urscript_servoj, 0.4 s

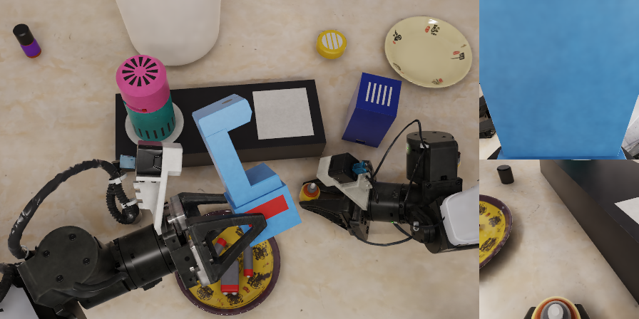R joints 8 109 24 34 -57 -45, 272 -125 23, 24 88 -41, 96 -26 -1, 27. L joints -56 80 15 69 12 -53, 180 -19 215, 38 -92 7, -59 -19 79, 64. Camera 3 -2 745, 41 -2 -91, -1 -100 2
servoj([0.1363, 1.8938, 0.4210, 0.5921, -0.9997, -0.7772]) # right
rq_move(181) # right
servoj([-0.9717, 1.3960, 0.2635, 1.1992, 0.2020, -0.9287]) # left
rq_move(81) # left

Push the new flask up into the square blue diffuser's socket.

servoj([0.1469, 1.6342, 0.4543, 0.2913, -1.0018, -0.7838]) # right
rq_move(255) # right
servoj([-0.8834, 1.4101, 0.2795, 1.1768, 0.4227, -0.6277]) # left
rq_move(191) # left
